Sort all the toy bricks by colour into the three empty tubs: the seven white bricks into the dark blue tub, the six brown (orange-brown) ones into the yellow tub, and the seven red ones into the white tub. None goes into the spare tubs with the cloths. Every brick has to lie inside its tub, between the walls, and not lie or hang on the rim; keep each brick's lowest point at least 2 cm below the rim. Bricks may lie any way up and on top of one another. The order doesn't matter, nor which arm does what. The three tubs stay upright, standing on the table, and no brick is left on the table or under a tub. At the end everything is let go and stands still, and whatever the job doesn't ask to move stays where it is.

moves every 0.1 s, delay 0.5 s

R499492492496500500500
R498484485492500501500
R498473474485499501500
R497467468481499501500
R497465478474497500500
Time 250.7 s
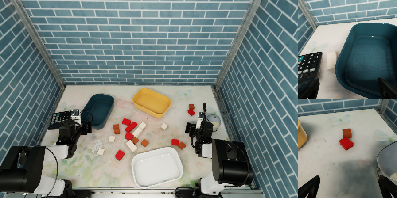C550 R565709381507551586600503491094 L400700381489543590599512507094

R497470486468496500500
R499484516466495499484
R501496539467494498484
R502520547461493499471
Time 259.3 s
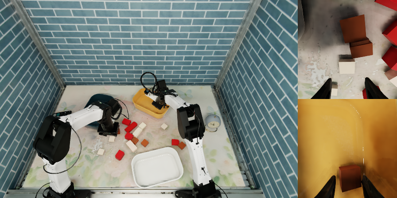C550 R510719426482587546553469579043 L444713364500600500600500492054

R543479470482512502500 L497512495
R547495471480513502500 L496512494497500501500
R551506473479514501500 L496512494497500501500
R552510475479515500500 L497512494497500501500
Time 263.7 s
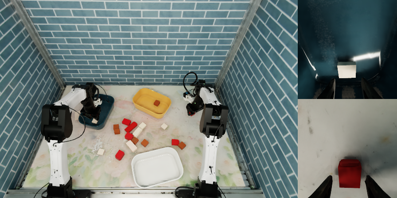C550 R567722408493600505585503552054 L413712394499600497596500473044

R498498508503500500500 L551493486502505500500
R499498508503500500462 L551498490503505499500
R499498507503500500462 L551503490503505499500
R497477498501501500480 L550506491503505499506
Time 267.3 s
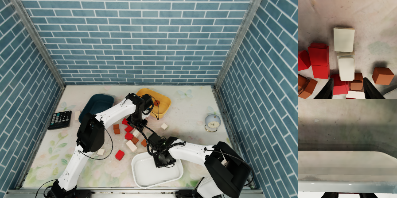C550 R514722328497600508596500528030 L481712374497600498580501440049

hold
hold
hold
R500500499499500500514 L503514504502498499500
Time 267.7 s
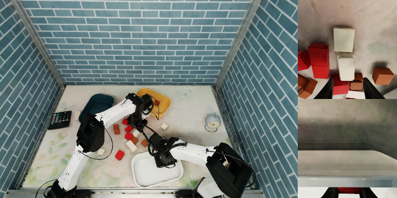C550 R515721328498599510596500527030 L481712374497600498580501440049

R500500499499500500514 L506528507503497497500
R500500499499500500512 L502533503501497499500
L497531498499498501500
L498518498
L499508499
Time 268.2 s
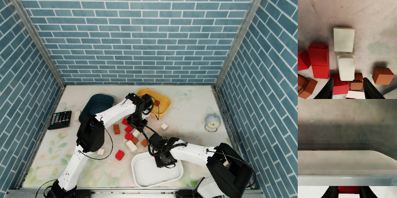C550 R515721328498599510596499527031 L481712374497600498580501440049

L500503501
L499502500
L499503499
L498503499
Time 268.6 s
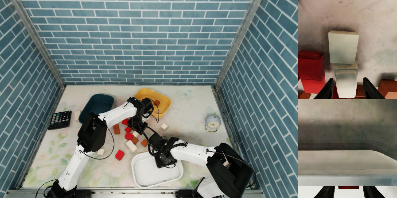C550 R515721328498599510596499527044 L481720374497600498581501441049

R502482496499498499500 L498502499500499500467
R505464492497496498500 L499500499500499500467
R504451491494491497500 L495473502501499500482
R503447491492485495500 L490447504503498501486
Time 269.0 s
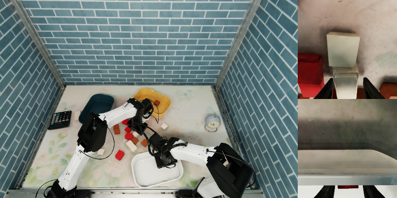C550 R516721328498600510596499527044 L481721374498600498581501442049

R498450497491480495500 L474436515506495501486
R494453502491477495500 L458433525509492500486
R481462518494475497500 L442438538514487498490
R469472530496473499500 L435445549518485496490
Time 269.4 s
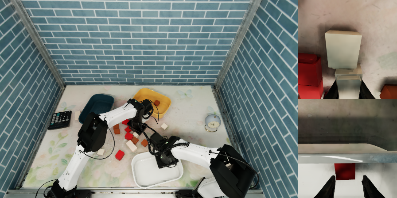C550 R517716327500600508596498528044 L480722373497600498582501442031

R463491537497472500509 L433454550519484494490
R460504541498472500509 L436459551520484492490
R461514540498474500506 L440462551521485491490
R460517541499476501500 L442463553522485489490
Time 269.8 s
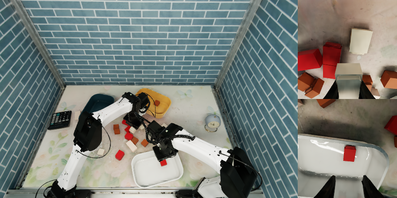C550 R513699330500600505590498543044 L474710379497600502585504448031

R460522540500481502500 L442476557521486489490
R461527540502485503500 L441490561520486489490
R477535522499491500500 L444503564520487490490
R493540505496496497500 L449512565521488490490
